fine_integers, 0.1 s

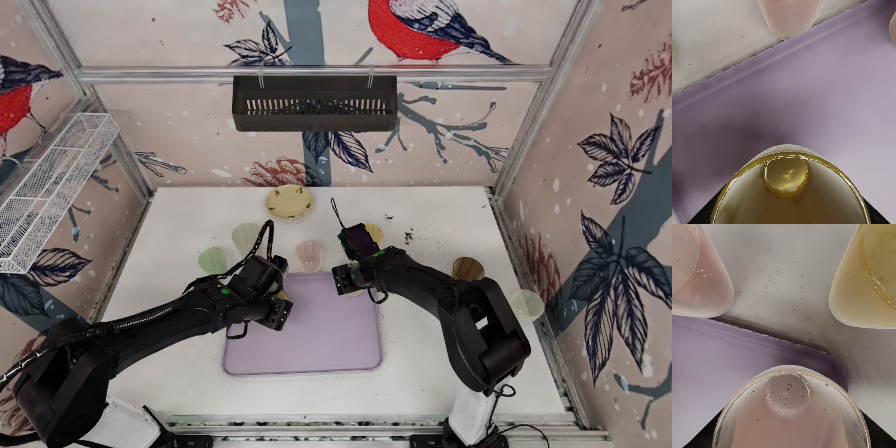R 378 -99 71, 45 16 -88, 32 -95 0, 71. L 295 97 76, 43 -20 -88, -43 -90 -1, 71. Camera -113 -54 881, 64 0 -77, 0 -100 0
37850,-9889,7056,-29279,-4780,-7400,7134,29460,9697,7620,28741,-6518,7347,7103

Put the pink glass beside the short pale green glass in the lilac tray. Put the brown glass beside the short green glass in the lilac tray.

37764,-10067,6460,-29303,-4716,-7570,4494,28969,9789,6515,28795,-6334,7355,4454
